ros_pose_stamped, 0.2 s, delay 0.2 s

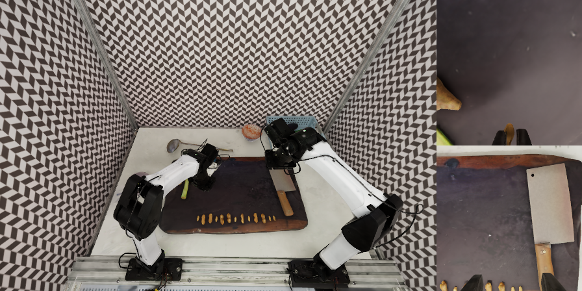R 326 -141 233, 34 1 -94, 4 -100 0, 50. L 300 134 85, 9 -8 -99, -51 -86 2, 9. Camera -101 74 865, 63 0 -77, 1 -100 1
right_pose: {position: {x: 0.3258, y: -0.1412, z: 0.2333}, orientation: {x: -0.985, y: -0.017, z: -0.171, w: 0.003}}
right_gripper: {position: 0.0498}
left_pose: {position: {x: 0.2998, y: 0.1336, z: 0.0851}, orientation: {x: 0.963, y: -0.263, z: 0.052, w: 0.025}}
left_gripper: {position: 0.0090}

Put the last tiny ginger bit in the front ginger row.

right_pose: {position: {x: 0.3255, y: -0.1413, z: 0.2332}, orientation: {x: -0.985, y: -0.017, z: -0.170, w: 0.002}}
right_gripper: {position: 0.0496}
left_pose: {position: {x: 0.2506, y: 0.1525, z: 0.0933}, orientation: {x: 0.987, y: -0.140, z: 0.082, w: 0.012}}
left_gripper: {position: 0.0000}
